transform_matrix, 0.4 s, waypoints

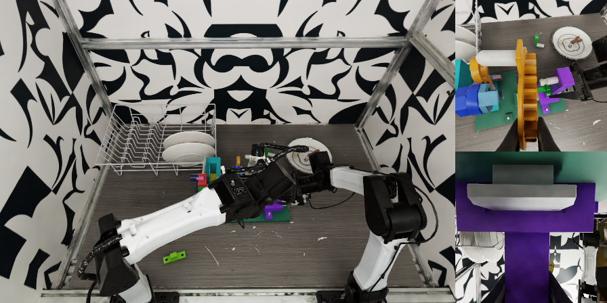R 332 -105 96, -2 93 -38, -100 -2 0, 36. L 265 -19 265, 71 -18 -68, -18 -98 7, 15. Camera -125 73 887, 63 -2 -78, -1 -100 1
right matrix: 0.005 -1.000 -0.015 0.332 -0.378 -0.016 0.925 -0.105 -0.926 0.001 -0.378 0.096; gripper: 0.036
left matrix: 0.678 -0.182 0.712 0.265 -0.074 -0.981 -0.181 -0.019 0.731 0.070 -0.679 0.265; gripper: 0.015

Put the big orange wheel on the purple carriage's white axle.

right matrix: 0.004 -1.000 -0.014 0.332 -0.379 -0.014 0.925 -0.105 -0.925 0.002 -0.379 0.096; gripper: 0.022
left matrix: 0.653 0.007 0.757 0.286 0.002 -1.000 0.007 -0.028 0.757 -0.003 -0.653 0.221; gripper: 0.000
